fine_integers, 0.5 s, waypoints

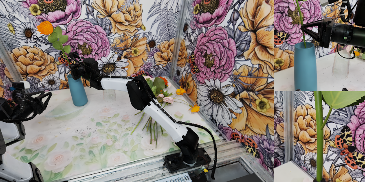R 554 190 276, 74 66 10, 65 -75 10, 4. L 338 287 243, 81 -58 7, -58 -81 3, 45. Camera -284 7 633, 80 -20 -57, -25 -97 0
55354,19017,27556,-16960,-7481,-19441,426,33808,28657,24340,17900,-5420,19078,4521

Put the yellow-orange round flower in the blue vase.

55858,19652,24685,-17353,-7610,-19116,0,33812,28656,24332,17891,-5432,19095,4514
